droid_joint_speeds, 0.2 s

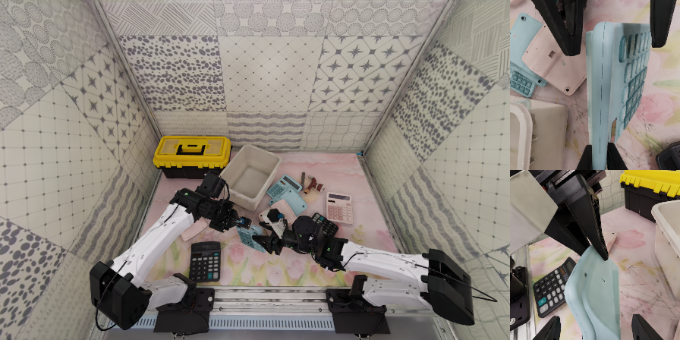R joints 60 69 34 16 -8 8, 175 42 197, 36 88 -32, 89 -42 -18, 57. L joints -26 71 65 -61 23 85, 214 125 191, 13 -52 -84, -87 34 -34, 13. Camera -116 55 883, 64 1 -77, 1 -100 0

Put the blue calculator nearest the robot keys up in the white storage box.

[-0.01, -0.07, -0.02, -0.05, -0.01, 0.00, 0.38, 0.00, 0.00, 0.01, 0.00, 0.00, 0.00, 1.00]
